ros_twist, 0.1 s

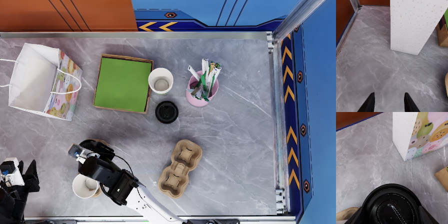R 287 136 142, 42 63 -65, 84 -55 0, 68. L 248 336 152, 81 5 -58, 7 -100 0, 38. Camera 288 -137 1152, 14 0 -99, -1 -100 0

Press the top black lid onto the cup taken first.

right_twist: {linear: {x: 0.000, y: 0.000, z: 0.005}, angular: {x: 0.00, y: -0.03, z: 0.00}}
right_gripper: {position: 0.064}
left_twist: {linear: {x: 0.000, y: 0.000, z: 0.000}, angular: {x: 0.00, y: 0.00, z: 0.00}}
left_gripper: {position: 0.038}
